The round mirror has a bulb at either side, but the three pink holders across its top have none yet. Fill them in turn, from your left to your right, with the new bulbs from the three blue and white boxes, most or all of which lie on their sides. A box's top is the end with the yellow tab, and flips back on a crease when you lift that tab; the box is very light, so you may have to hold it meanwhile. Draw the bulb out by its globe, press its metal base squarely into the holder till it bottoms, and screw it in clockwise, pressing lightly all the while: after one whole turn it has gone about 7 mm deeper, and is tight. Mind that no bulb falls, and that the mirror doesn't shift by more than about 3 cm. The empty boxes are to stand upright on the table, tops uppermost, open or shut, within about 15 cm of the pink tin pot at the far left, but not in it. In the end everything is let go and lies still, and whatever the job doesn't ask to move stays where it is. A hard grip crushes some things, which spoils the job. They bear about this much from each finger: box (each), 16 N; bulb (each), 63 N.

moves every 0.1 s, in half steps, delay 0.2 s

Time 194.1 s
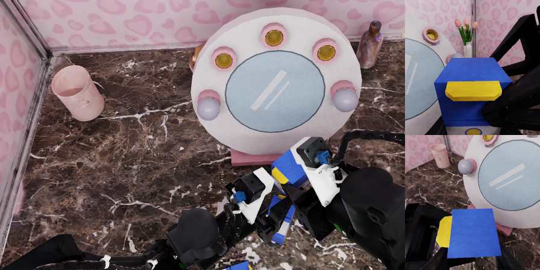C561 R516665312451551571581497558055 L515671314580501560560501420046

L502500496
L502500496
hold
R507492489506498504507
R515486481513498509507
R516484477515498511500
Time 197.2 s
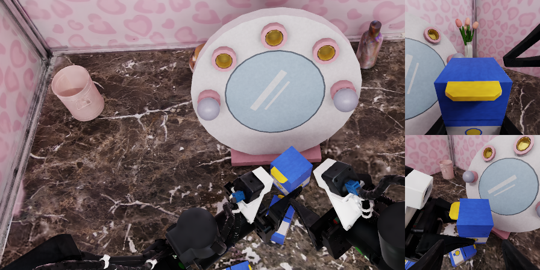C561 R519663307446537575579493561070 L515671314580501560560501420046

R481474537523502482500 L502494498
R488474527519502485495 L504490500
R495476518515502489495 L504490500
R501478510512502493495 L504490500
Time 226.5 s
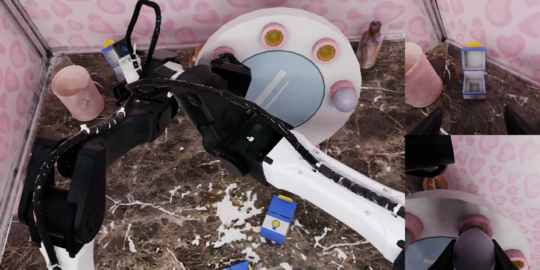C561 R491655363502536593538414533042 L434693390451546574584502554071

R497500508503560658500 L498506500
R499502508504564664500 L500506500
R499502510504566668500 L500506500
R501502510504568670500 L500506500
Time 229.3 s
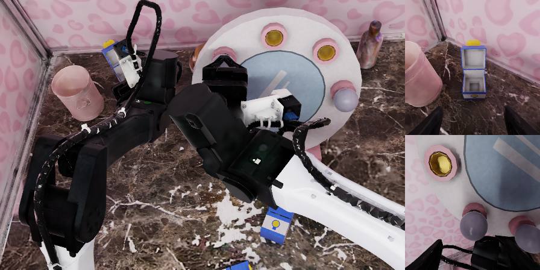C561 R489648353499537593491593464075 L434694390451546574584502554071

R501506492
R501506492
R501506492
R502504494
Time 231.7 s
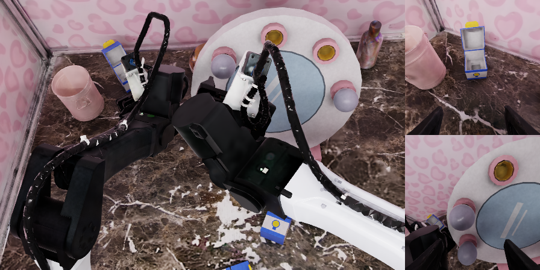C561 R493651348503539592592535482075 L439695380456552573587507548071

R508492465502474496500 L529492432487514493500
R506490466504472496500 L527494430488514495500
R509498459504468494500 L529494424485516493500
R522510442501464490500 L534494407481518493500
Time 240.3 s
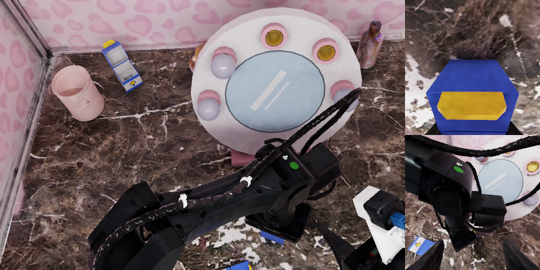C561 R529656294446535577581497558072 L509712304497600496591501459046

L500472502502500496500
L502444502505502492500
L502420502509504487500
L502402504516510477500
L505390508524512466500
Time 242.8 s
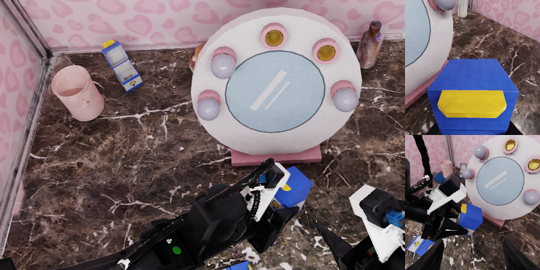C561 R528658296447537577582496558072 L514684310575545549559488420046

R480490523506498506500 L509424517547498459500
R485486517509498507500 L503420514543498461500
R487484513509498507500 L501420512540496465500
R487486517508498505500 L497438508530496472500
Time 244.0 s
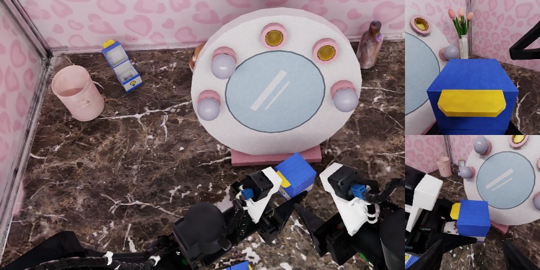C561 R521663304448539576582496558072 L517675314582507557557500418046

R496482504506500504500 L498490500
R496484504506500504500
R498486504506500504500
R498490502
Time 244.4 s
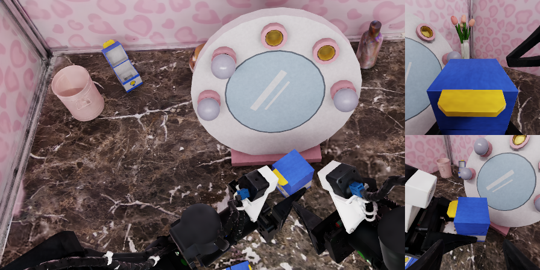C561 R521662305448538576582497558072 L517672314582503558558501418046

R498494502
hold
hold
hold
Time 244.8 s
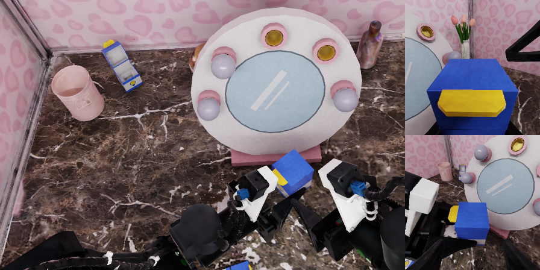C561 R520660306447535577582497558072 L517672314582503558558501418046

R502504498
R502504498
R502504498
R502504498
R502504498
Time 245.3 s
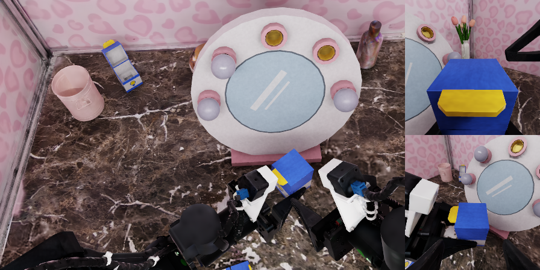C561 R520660306447535577582497558072 L517672314582503558558501418046

R502504498
R502504498
R502504498
R502504498
R500506500
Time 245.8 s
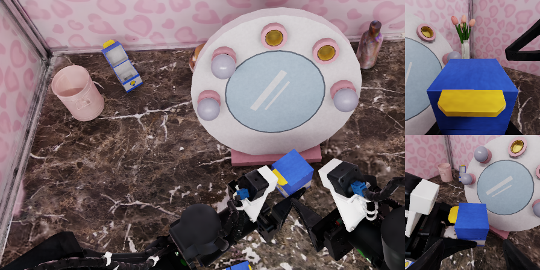C561 R520660306447534577582497558072 L517672314582503558558501418046

R500506500
R500506500
R494508506501500492500
R489512515507500485500
R482512523513500479500
R478504530519500479500
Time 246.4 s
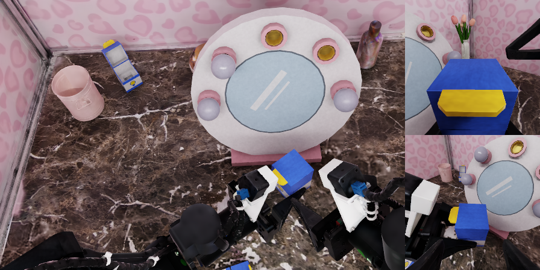C561 R520660306447535577581495558072 L517672314582503558558501418046

R476492530523500480500
R478482532523500482500
R484480523519500485495 L502494500
R487478515515500489495 L502490500
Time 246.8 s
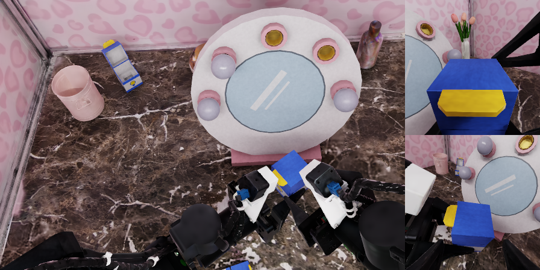C561 R518665309451538579580483558072 L517674314581505558558501418046

R491480509512500493495 L502488500
R492480507510500497495 L502488502
R493480509508500499495 L502490500
R492480507506500502495 L502490500
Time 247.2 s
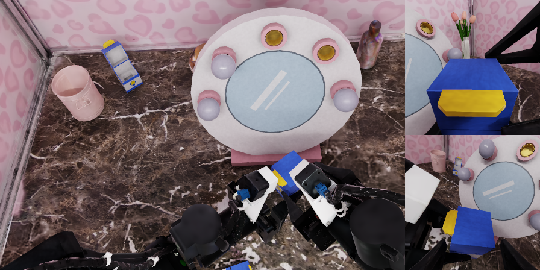C561 R517665311453537580578474557066 L516674314581505558558501419046

R492482507504502504495 L502492500
R492482505504502504495 L502496502
R496484504504502504495
R498488504502502504495
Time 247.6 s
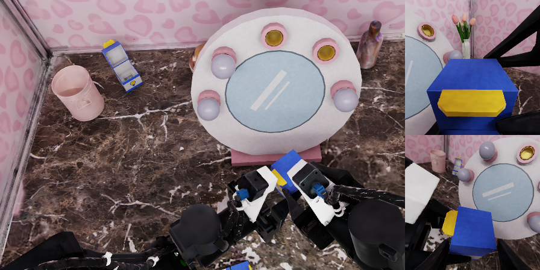C561 R517664311453536581578473557058 L516673314581503558558501419046

R500492504502500502495
R502494504500502502495
R502496502500502502495 L500506498
R500496502500500502495 L500506498
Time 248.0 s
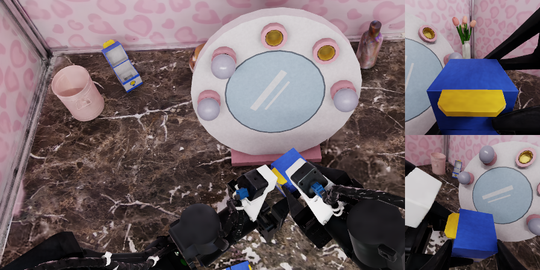C561 R516663311453535581578473557052 L517672315581502558558501419046

R502496502 L500506498
R502496502500500502508 L500506500
L500506498
L500506498
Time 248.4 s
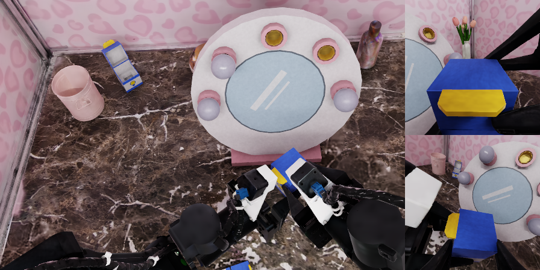C561 R516663311453535581578473557051 L517672315581502558558501419046

L500506498
L500506500
L500506500
R498496500491506517500 L506516504500508502500
R500496500480514533500 L515528507500516502500
R500498500462526565500 L516538501496528496500
R498500498448536588500 L516546495492536495500
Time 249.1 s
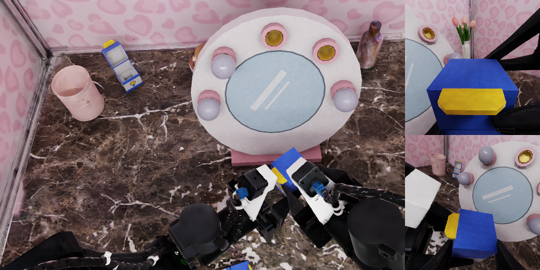C561 R516662312453534581579476556051 L517672315582502557557501418046

R496502496437542605508 L507540479481534485500
R494500496434544615500 L500534468473530482500
R492500495430544621500 L493528458464514478500
R489502493429544623500 L487522459462502477500
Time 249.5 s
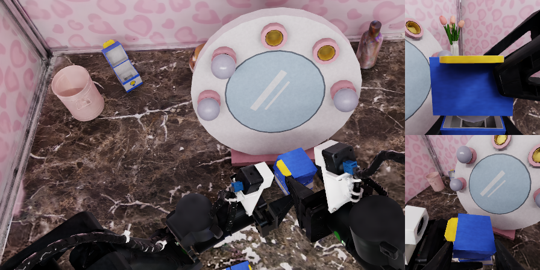C561 R517662313456535583590520539050 L518675315589499545544494411046

R489500493429546625500 L483512463465486480500
R491500493429546625500 L484504467471476482500
R491500493429546625500 L480494477481480489500
R489498493429546627500 L479486487491486493500
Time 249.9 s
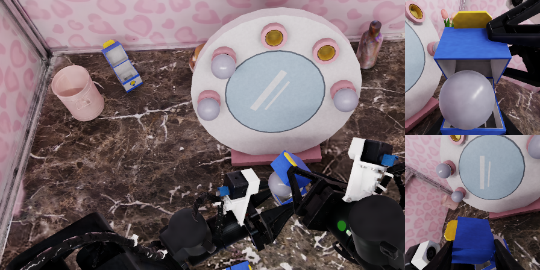C561 R517661313456536582567574504049 L516677309589496546543474414046

R489498493436542617500 L477482494498494496500
R491502493441538602508 L473482494
R496508494457526569500 L473486494
R496508494473514542500 L475488494
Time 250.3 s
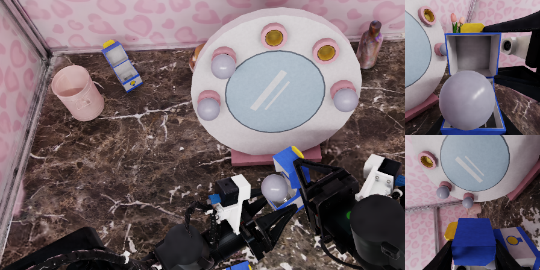C561 R516660313453534581511594467049 L513674307586494551547467418046

R498512494485508519514 L481490493
R500514494491504509508 L481492493
R507512487492502503500 L488494495
R511512479494500496500 L492498497
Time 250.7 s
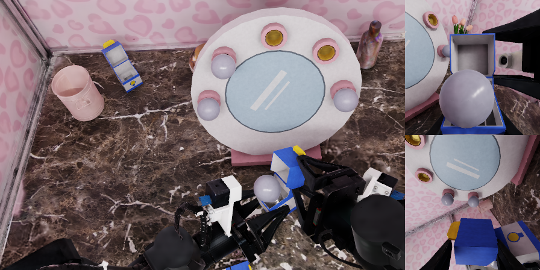C561 R516658313451532581486589456056 L510672306585495552548467419046

R523510458491494485500 L494502498
R532506440486488475500 L494504500
R521516432481482463506 L494504500
R505532433479476455506 L494506500
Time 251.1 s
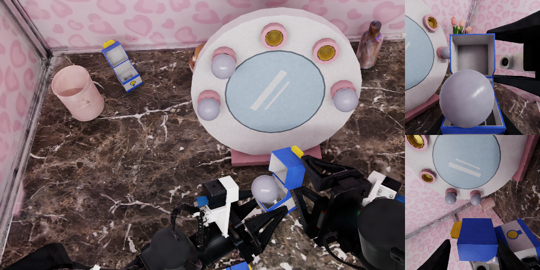C561 R517656311451532581483588455056 L509671305586494551547467418046

R496558448479480455500 L494504500
R497576454477480452505 L496502500496498506500
R495576458479482453505 L498500502493498513500
R493562460483482457500 L500500502491498515500
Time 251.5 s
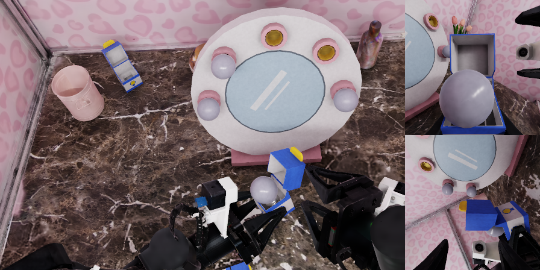C561 R517652303448541575495586450063 L508672305586495552547467418046

R495552464485484463500 L502506504491498517500
R502550470488488467500 L507514508489498519500
R504546474490488469500 L507516508489498521500
R504546474490488469500 L507510508489498519500
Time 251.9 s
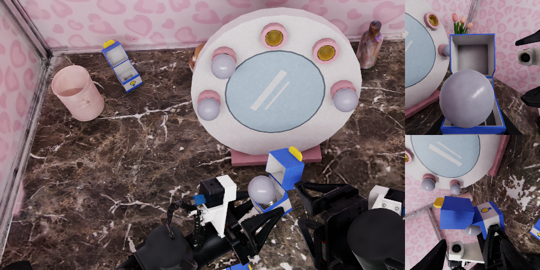C561 R515657299448552568510583444066 L507670304586501552549466419046

R504542474490488469500 L505506508491498519500
R504540476492490470500 L505508508491498517500
R507538479494492474500 L505508508535502538500
R511536485494494478500 L505506508576508559500
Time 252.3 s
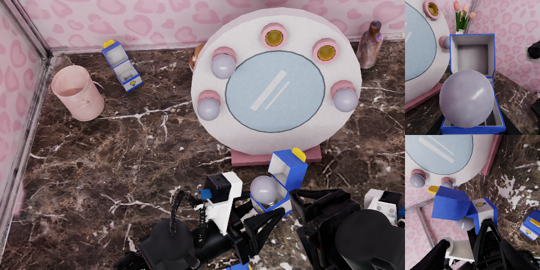C561 R513659296449558564517580442066 L508671304585510551551466421046

R513532489497496480500 L505500508612514574500
R513530491497496482500 L505490508632516581500
R512528493497496482500 L507484508642520584500
R512528493499496484500 L507480508646520586500
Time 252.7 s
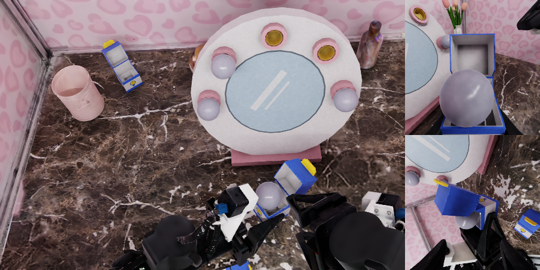C561 R513660295450560562521578441066 L507674304584517551551506414046

R510524493499498486500 L507480508609514560500
R508518495499498490500 L507480508569508537500
R508514495499500492500 L507480508537504517500
R506512498 L507480508521500507500
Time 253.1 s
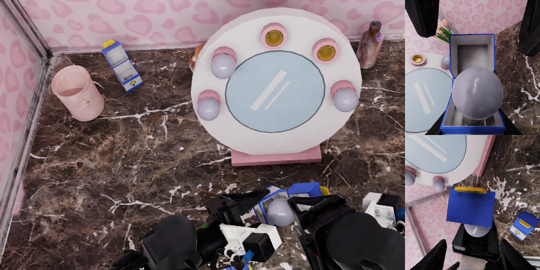C561 R514662294452563562525577441066 L507675304584518551527568432046

R502508500 L507480508514500503500
R500506500 L507480508510498499500
R500506500 L506482506506498498500
R500504498 L504490504
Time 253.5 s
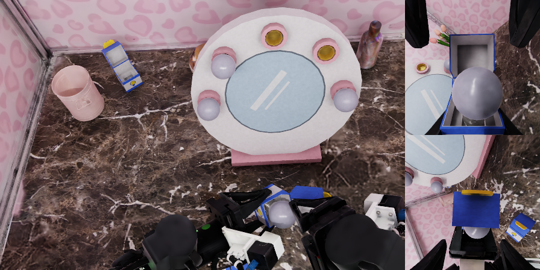C561 R514663294454564562527576441066 L508674304584517551522576439046

L500496504
hold
hold
hold
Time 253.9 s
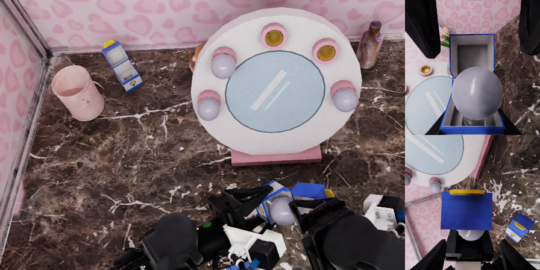C561 R514663294454564561528576441066 L508672305584516552522577441046

R493508511507500508500
R483516521513500511500
R476520532517500515500
R467504540519500519500
R465494541517500517500
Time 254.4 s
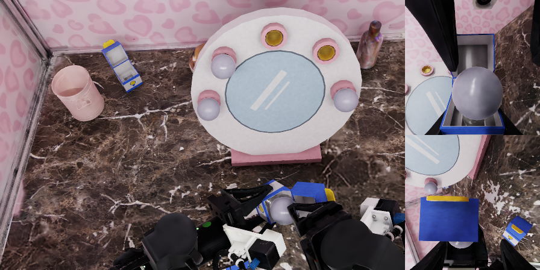C561 R514668294454564562528577442066 L508672305584515553523578441046

R471498538511500511500 L504498496
R480496525507500508484 L506496494
R489492515504500506484 L506496494
R494494506502498504492 L504498494
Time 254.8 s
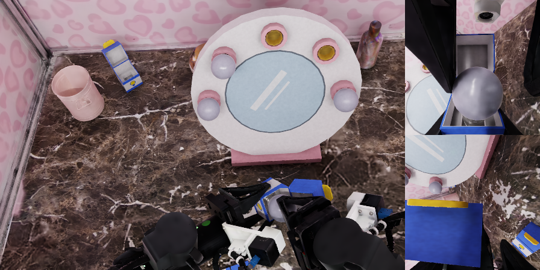C561 R510670299451557566523581447063 L507673306582516554524577441046

R496500504 L502498496
R496500504
R496500504
R498500502500498500485
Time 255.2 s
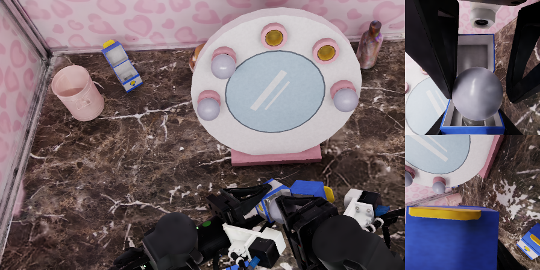C561 R509669300450555567522583448051 L508672306583515553524577441046

R498500500500498502485
R498502498500498500491
R500504498500498498494
R500504498500498498494
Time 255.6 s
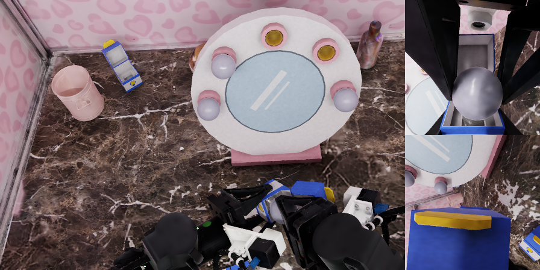C561 R509668301450554567521583449042 L508672306584515553523577441046

R500504498500498498494
R509496487498500500504
R518486477
R531472460
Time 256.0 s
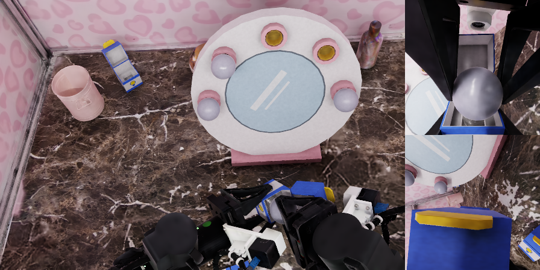C561 R509668301450554567522583449042 L508672306584515553523577441046

R540458449 L498500504
R539428451 L496502504
R536396463500506500500 L496504504
R529378478502508500500 L496504504
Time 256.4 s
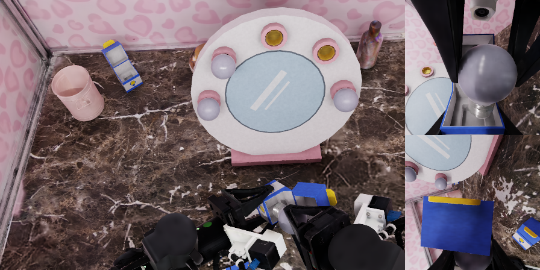C561 R512665295448555565523583449042 L509672305584514552523577441046

R529384484502508502500 L498504502
R527430490526484466500 L498504500
R524470494549458432500 L498504500
R516490497569436405500 L498504500
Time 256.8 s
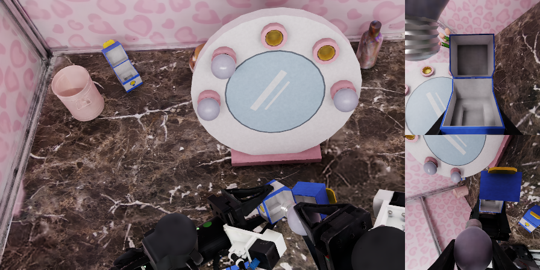C561 R514648291447554566523584451042 L508672305584514552524577441046

R510488499581424396500 L500506500
R506482502587416392500 L500506500
R504476502591414391500 L500504500
R504474502592412389500 L500504500
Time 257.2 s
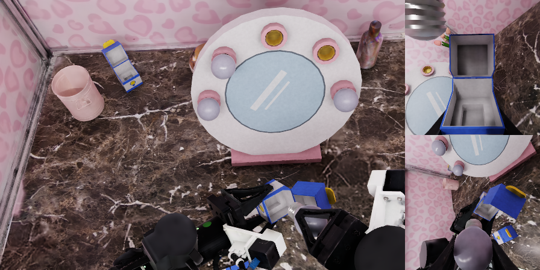C561 R516649290450557565567573488042 L508672305584515552524577441046

R504472504594410389500
R502472504594410389500
R502472504594410389500
R500468528574440417500
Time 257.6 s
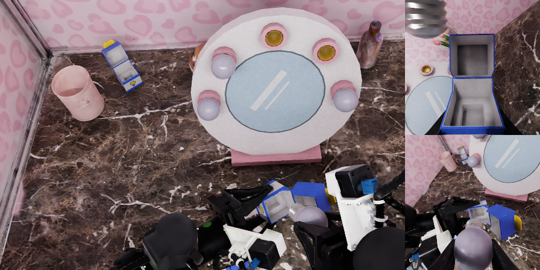C561 R517650289451557566586522546042 L508672305584515552523577441046

R498464552556468442500
R494456579543492463500
R493442595538506477500
R491434597537510487500
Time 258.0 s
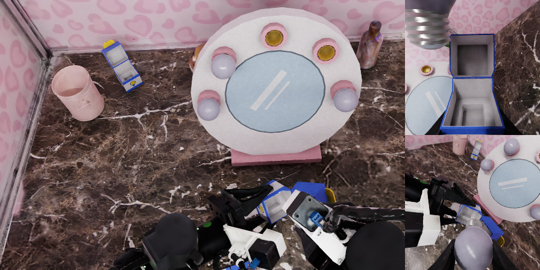C561 R517652292455558568565469570042 L508672305584515552523577441046

R489428599537514489500
R489428601537514489500
R489430601535516489500
R493430601533518490500
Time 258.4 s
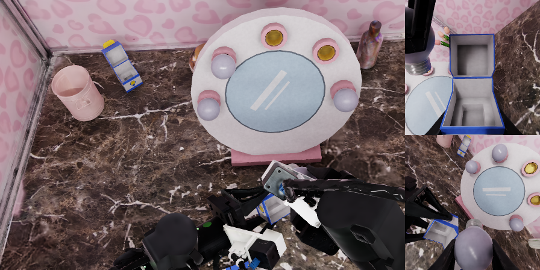C561 R516651307466556575560451563042 L508672305584515552523577441046

R493428601533518488500
R493428599533518488500
R495430599531520486500
R497432598529520484500
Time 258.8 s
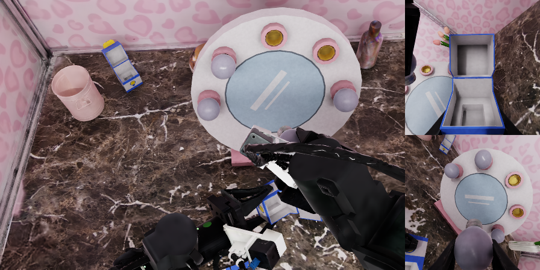C561 R514649321477551583556438554042 L508672305584515552523577441046

R497432598529522484500
R499438592527520486500
R502442582523518488500
R503446570522516492500
